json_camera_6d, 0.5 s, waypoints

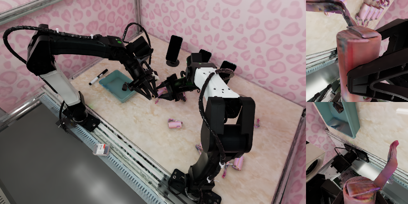R 25 -42 720, -80 20 57, 37 91 20, 31. L -4 -28 681, 56 83 2, 70 -45 -56, 28. Camera 733, 0 -58 -81
{"right": {"position": [0.025, -0.042, 0.720], "rotation": [0.479, -0.372, 0.795, 0.371, 0.907, 0.200], "gripper": 0.031}, "left": {"position": [-0.004, -0.028, 0.681], "rotation": [0.456, -0.326, 0.828, 0.695, -0.451, -0.560], "gripper": 0.028}}

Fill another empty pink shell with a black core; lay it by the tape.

{"right": {"position": [0.083, -0.042, 0.712], "rotation": [0.544, -0.198, 0.815, 0.261, 0.964, 0.060], "gripper": 0.000}, "left": {"position": [-0.054, -0.061, 0.684], "rotation": [0.416, -0.407, 0.813, 0.697, -0.432, -0.572], "gripper": 0.029}}
